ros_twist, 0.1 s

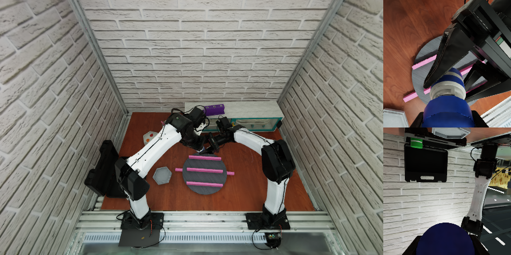R 300 24 187, -36 92 -16, -92 -38 -11, 44. L 287 40 234, 19 -29 -94, -48 -86 17, 44. Camera -117 65 879, 63 0 -78, 0 -100 0

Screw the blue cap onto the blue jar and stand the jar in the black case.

right_twist: {linear: {x: 0.000, y: 0.000, z: 0.000}, angular: {x: 0.00, y: 0.00, z: 0.00}}
right_gripper: {position: 0.039}
left_twist: {linear: {x: -0.003, y: 0.000, z: -0.002}, angular: {x: -0.02, y: 0.01, z: 0.01}}
left_gripper: {position: 0.033}
